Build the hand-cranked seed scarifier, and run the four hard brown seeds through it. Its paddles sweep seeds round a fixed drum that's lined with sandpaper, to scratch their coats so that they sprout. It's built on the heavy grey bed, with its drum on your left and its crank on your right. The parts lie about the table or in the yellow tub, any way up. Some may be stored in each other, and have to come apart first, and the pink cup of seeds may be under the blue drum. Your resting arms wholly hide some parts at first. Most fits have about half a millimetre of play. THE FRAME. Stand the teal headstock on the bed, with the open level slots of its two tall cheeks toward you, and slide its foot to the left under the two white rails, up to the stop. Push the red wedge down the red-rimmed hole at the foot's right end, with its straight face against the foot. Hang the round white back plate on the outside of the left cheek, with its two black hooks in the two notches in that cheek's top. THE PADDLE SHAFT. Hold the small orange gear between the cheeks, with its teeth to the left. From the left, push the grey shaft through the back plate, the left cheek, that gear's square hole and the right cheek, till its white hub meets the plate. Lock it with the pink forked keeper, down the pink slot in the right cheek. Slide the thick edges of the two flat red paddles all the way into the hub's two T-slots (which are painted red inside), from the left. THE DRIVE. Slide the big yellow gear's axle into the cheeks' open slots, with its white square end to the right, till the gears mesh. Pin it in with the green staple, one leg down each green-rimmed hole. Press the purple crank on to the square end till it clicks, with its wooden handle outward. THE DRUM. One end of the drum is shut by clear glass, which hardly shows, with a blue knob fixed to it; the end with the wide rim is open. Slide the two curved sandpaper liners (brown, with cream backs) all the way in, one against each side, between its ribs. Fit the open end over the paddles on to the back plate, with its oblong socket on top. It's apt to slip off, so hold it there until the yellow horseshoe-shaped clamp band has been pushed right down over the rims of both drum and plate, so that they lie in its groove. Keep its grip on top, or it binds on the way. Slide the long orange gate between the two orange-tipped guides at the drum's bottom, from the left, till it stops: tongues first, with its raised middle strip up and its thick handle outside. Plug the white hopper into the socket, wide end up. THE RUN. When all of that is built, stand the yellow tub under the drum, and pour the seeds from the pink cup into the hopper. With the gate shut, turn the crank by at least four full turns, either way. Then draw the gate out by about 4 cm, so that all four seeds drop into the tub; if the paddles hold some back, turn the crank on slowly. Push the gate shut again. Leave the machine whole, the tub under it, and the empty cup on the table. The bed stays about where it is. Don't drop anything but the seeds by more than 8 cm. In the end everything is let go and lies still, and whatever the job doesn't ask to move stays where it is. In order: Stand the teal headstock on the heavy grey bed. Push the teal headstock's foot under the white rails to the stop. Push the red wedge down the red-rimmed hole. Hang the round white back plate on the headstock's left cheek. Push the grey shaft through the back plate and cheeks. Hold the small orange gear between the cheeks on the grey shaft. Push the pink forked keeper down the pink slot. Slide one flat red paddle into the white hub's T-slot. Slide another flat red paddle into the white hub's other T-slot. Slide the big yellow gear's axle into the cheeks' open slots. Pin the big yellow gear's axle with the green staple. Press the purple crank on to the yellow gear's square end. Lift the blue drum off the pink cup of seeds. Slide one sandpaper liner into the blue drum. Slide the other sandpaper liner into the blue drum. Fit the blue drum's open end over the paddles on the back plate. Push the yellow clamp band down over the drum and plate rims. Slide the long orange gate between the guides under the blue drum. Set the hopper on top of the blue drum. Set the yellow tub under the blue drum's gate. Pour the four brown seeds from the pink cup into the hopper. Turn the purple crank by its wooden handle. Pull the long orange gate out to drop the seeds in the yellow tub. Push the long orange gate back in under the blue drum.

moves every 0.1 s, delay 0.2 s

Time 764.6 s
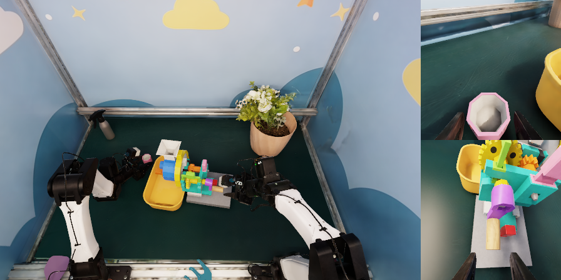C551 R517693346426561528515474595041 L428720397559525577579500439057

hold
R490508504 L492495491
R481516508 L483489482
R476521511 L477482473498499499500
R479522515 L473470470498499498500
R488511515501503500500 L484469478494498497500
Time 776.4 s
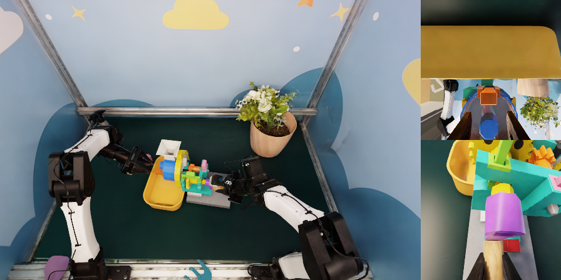C551 R509699350427562528514474595020 L442697372583554486516501599041

R499501498
hold
hold
hold
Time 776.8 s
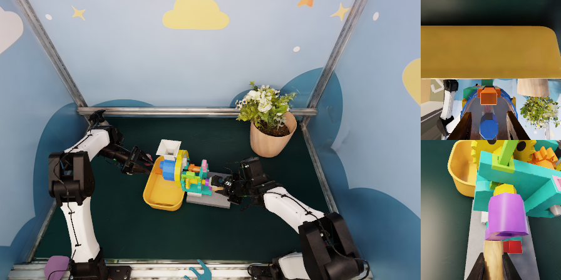C551 R509700350426561528515474595020 L442697372583554486516501599041

R498499488
R496496477
R495487470
R495479471
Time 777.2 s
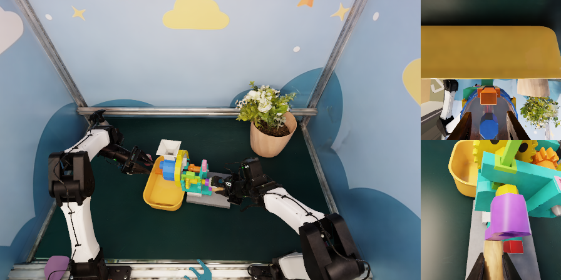C551 R508699348426561528515474595020 L442697372583554486516501599041

R497471479
R498466486
R500463499
R502462509
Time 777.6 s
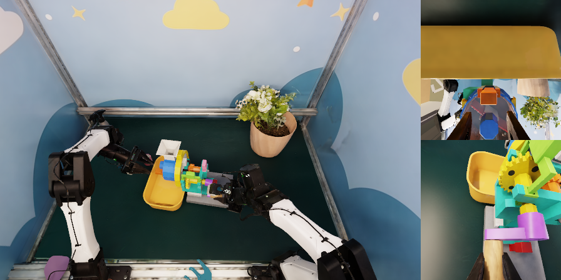C551 R507693340426561529515472595020 L442697372583554486516501599041

R503466520
R504471528
R504483534
R505492539
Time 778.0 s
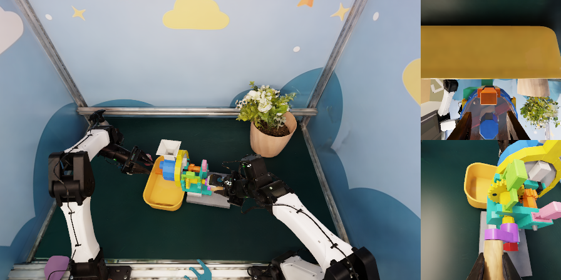C551 R508682342427562529516474595020 L442697372583554486516501599041

R504505538
R503515534
R502525526
R502532520
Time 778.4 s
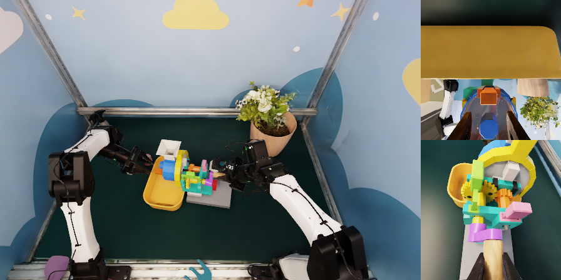C551 R510680354427562530517474595020 L442697372583554486516501599041

R499536508
R497539499
R496536487
R494532478
